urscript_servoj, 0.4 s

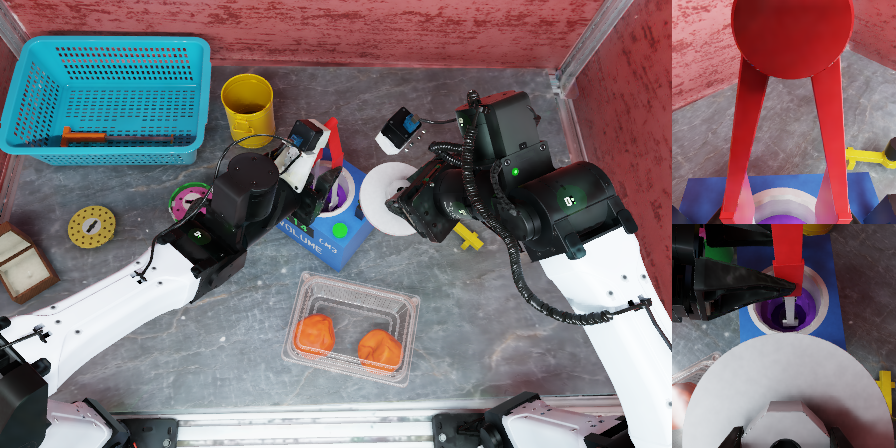R joints 24 81 92 -66 -15 -19, 296 -125 288, 40 45 -80, 75 -66 0, 36. L joints -41 92 60 13 0 -1, 378 -21 223, 72 -61 -33, -65 -76 1, 43. Camera 13 2 851, 39 -6 -92, -2 -100 6
servoj([0.4156, 1.4171, 1.6012, -1.1464, -0.2686, -0.3323]) # right
rq_move(153) # right
servoj([-0.7101, 1.6070, 1.0551, 0.2270, -0.0014, -0.0213]) # left
rq_move(134) # left

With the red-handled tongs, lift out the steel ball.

rq_move(181) # right
servoj([-0.7128, 1.6454, 0.9616, 0.3625, -0.0131, -0.0234]) # left
rq_move(137) # left
